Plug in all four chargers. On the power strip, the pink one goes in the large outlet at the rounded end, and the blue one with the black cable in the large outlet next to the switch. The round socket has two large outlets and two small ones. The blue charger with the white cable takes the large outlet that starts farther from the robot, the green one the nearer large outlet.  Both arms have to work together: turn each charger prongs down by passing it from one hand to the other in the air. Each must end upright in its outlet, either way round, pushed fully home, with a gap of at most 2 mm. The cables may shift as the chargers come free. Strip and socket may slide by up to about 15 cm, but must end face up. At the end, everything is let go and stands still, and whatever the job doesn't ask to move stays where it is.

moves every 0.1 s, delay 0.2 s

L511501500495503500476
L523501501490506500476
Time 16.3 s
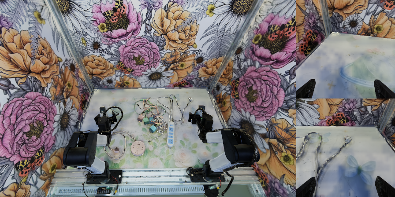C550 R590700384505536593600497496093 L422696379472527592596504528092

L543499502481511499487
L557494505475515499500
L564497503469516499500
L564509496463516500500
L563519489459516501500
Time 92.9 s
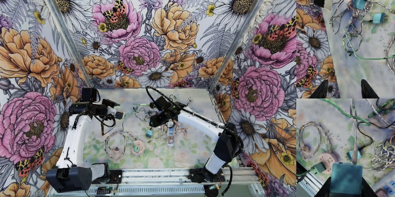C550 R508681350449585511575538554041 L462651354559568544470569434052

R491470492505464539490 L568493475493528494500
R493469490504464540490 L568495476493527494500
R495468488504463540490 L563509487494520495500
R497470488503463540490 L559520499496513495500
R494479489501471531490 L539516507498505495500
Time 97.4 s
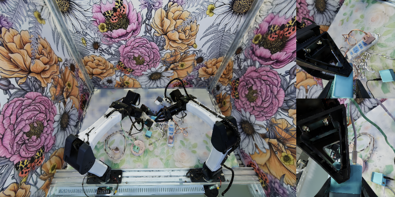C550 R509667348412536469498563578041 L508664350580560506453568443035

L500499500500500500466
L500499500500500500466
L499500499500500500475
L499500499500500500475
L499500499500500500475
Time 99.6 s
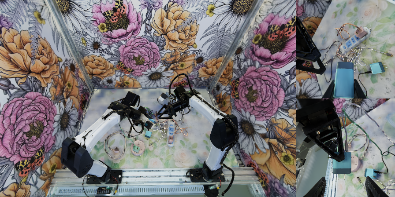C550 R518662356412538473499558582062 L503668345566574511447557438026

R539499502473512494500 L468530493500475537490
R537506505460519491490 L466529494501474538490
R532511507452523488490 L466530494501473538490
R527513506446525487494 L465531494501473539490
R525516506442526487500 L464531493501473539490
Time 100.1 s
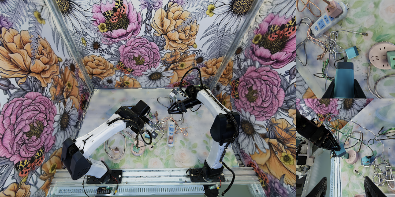C550 R533662360410537478515574565052 L495679338525595520442531425026

R527519506440527488500 L464528493502474539490
R528522506438528489500 L464527491502474539490
R528523506437528489500 L472535488503479533490
R527523506437528490500 L481544486503483527490
R527523506437528491500 L486533489503489518490
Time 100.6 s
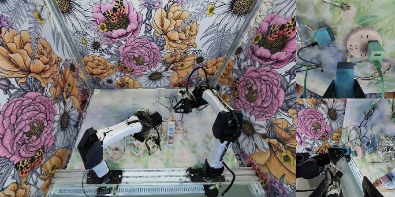C550 R543665366408537486537593503052 L487693333477596518457506410026

R527523506437528492500 L487520495502493512490
R527523506437528494500 L489506501503496507490
R527524506437528495500 L490502502503498506490
R527524506437527496500 L489502501502499507490
R527524507437527497500 L489502500501499507490
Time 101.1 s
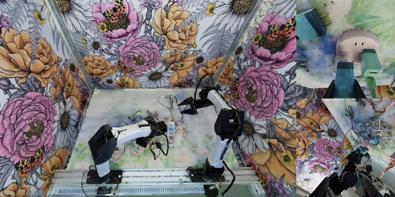C550 R553670371407537495531569434052 L486701330467593516464504407026

R527523507437527498500 L489502499500500507490
R527521507438527499500 L491502498499500506490
R527519508439527500500 L492502498499500505490
R527518509439527501500 L495502498499500503490
R519513505454519500500 L498501499
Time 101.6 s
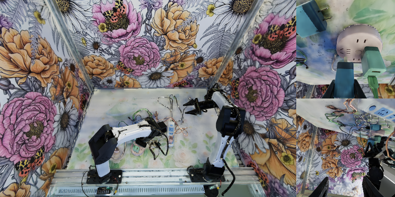C550 R563677377407536502502509400052 L484701330462591518465504406026

R511509500469511500500
R504506496481505499500
R502505494487502499500
R501505494489501499500
R502505494491501499500
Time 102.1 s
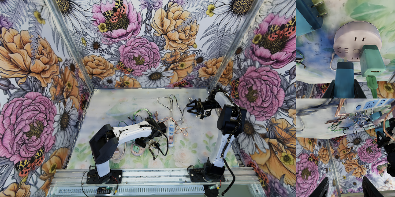C550 R568680379407536505486478404052 L483701330461590517465503406026

R501504494492501500500
R501503495494500500500
R501503496496500500500
R500502496496500501500
R500499496
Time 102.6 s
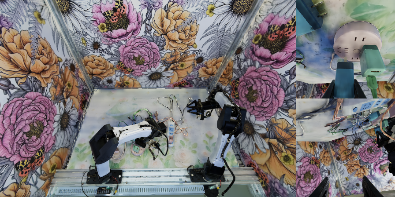C550 R568681379408538503485473405052 L483701330461590517465503406026

R500498496
R500498496
R499498496
R498498496
R498498496
R498498496
R498498496
R498498496
R498498496
R498498496
R498498496
R498498496
R498498496
R499498496497500501500
R499498496497500501500 L503502499500500498490
R499498496 L505504498501499497490
R499498496497500501500 L507506497502498496490
R499497496497500501500 L506506497502498496490
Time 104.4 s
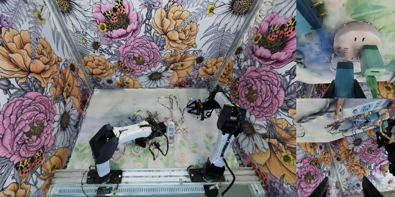C550 R568681379408538503485473405052 L483701330461591517465503406026

R499497497497500501500 L503507497501498497490
R499497497497500501500 L500508497
R499497497497500501500 L498507497
R499497497497500501500 L498505497
R499497497497500501500 L498504497
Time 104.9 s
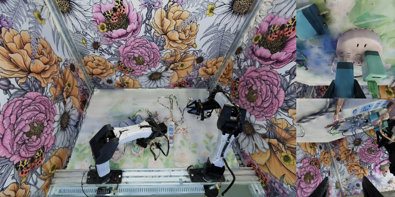C550 R568682379408538503485473405052 L485702330464592518466505406026

R499497497497500501500 L497504497
R499497496497501501500 L498503497
R499497496497501501500 L499501498
R499497496497500501500
R499497497497500501500
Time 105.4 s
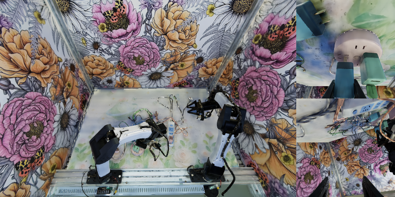C550 R568682379408538503485473405052 L485704329463591517467505406026

R499497497497500501500
R499497497497500501500
R499497497497500501500 L500498500
R499497497497500501500
R499497497497500501500
R499497497497500501500
R499497496497500501500
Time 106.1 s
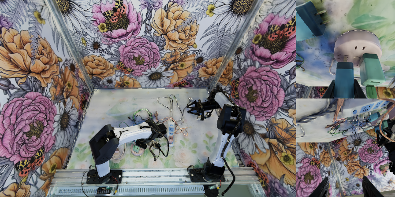C550 R568682379407538503485473405052 L485704329464592518467505406026

R499497496497500501500
R499497496497500501500
R499497496497500501500
R499497496497500501500
R499497496497500500500
R499497496496500500500
R499497496496500500500
R499497496496500500500
R499497496497500500500
R499497496497500500500
R500498496497500500500 L499500501
R500498496497500501500 L498500502
R499498496497500501500 L498500501
R499498496497500501500 L498500501
R499498496497500501500 L498500501
R499498496497500500500 L498500501
R499498496497500500500
R499498496497500501500
R500498496497500501500
R499498496497500501500
R499498496497500501500
R499498496497500501500
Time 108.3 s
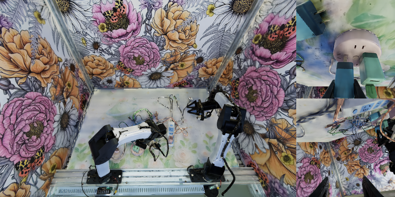C550 R568682379407538503485473405052 L484704329464592518467505406026

R499498496497500501500
R499498496497500500500
R499498496497500501500
R499498496497500501500
R499498496497500501500
R499498496497500501500
R499498496497500501500
R499498496497500501500
R499498496497500501500
R499498496497500500500
R499498496497500501500
R499498496497500501500
R499498496497500501500
R499498496497500501500
R499498496497500501500
R499498496497500501500 L500502500500500501490
R499498496496500501500 L499505500499500502490
R499498496497500501500 L499506500499500503490
R499498496497500501500 L499507500499500503490
R499498496497500500500 L499509499498500504490
R499498497497500500500 L498510499498500504490
R499497497497500500500 L498510499498500504490
R499497497497500500500 L499509499498500504490
R499497497497500500500 L499507500498500504490
R499498497497500500500 L499507500499500503490
R499498497497500500500 L500505500
R500498497497500501500
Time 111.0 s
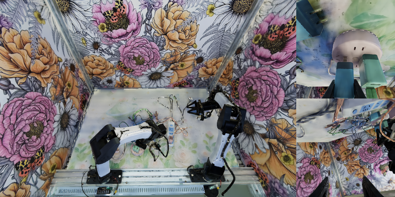C550 R568682379407538503485473405052 L484706329462591516466503406026

R500498497497500501500
R500499497497500501500
R499499497497500501500
R499498497497500501500
R499498497497500501500
